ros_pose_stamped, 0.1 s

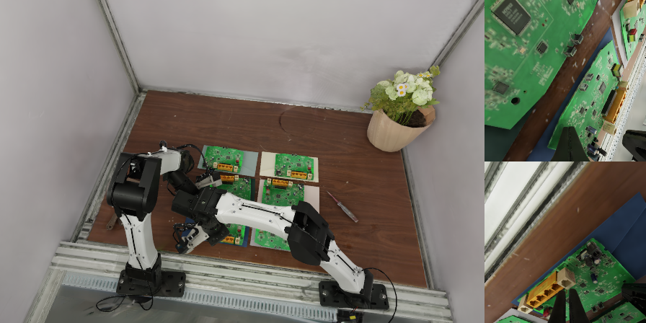R 148 130 54, 4 1 -100, 77 64 4, 5. L 238 162 22, -38 -60 -71, -55 -47 69, 2. Camera -149 36 959, 54 2 -84, 5 -100 2
right_pose: {position: {x: 0.1482, y: 0.1301, z: 0.0539}, orientation: {x: 0.425, y: 0.905, z: 0.014, w: 0.016}}
right_gripper: {position: 0.0046}
left_pose: {position: {x: 0.2381, y: 0.1615, z: 0.0216}, orientation: {x: 0.855, y: -0.351, z: -0.065, w: 0.377}}
left_gripper: {position: 0.0023}

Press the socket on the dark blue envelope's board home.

right_pose: {position: {x: 0.1482, y: 0.1313, z: 0.0471}, orientation: {x: 0.426, y: 0.904, z: 0.013, w: 0.015}}
right_gripper: {position: 0.0037}
left_pose: {position: {x: 0.2347, y: 0.1659, z: 0.0090}, orientation: {x: 0.858, y: -0.359, z: -0.066, w: 0.362}}
left_gripper: {position: 0.0022}
